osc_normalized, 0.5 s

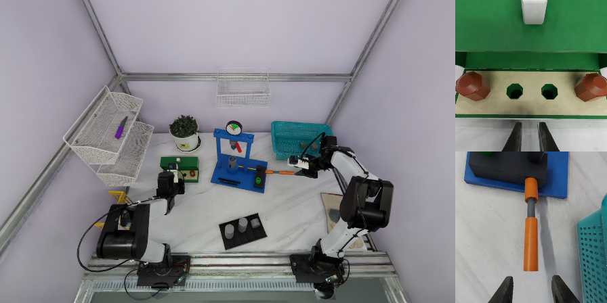R 380 -287 115, 30 44 -85, 96 -16 25, 38. L 362 301 50, 79 1 -62, 1 -100 0, 16. Camera -117 57 869, 63 -1 -77, -1 -100 0

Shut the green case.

[0.000, 0.000, 0.000, 0.000, 0.000, 0.000, 0.15, 0.214, -0.012, 0.487, -0.006, 0.308, -0.002, 0.27]
